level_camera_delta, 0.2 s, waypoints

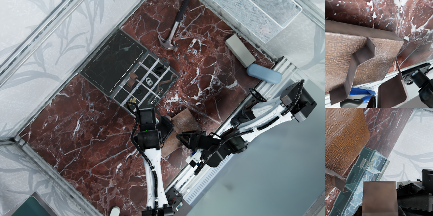R 75 1001 -47, -86 45 24, -50 -84 -19, 29. L 33 1011 -6, 48 86 19, 49 -45 75, 4. Camera 1157, 0 100 7, 100 0 0

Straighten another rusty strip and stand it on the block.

R500504498485480494471 L506495502513528504496
